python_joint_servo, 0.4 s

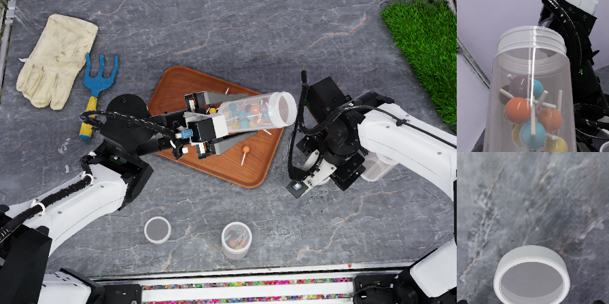R joints 28 99 60 -51 0 -103, 255 -169 34, 0 1 -100, 76 65 1, 82. L joints -29 86 37 52 51 28, 277 3 251, 18 -98 4, -85 -18 -49, 55. Camera -17 46 864, 35 -2 -94, -4 -100 1
right.servo_j([0.490, 1.721, 1.046, -0.892, 0.000, -1.805])
right.gripper.move(0.082)
left.servo_j([-0.499, 1.501, 0.643, 0.914, 0.882, 0.482])
left.gripper.move(0.055)

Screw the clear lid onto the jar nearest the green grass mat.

right.servo_j([0.500, 1.748, 0.995, -0.824, 0.001, -1.794])
left.gripper.move(0.013)
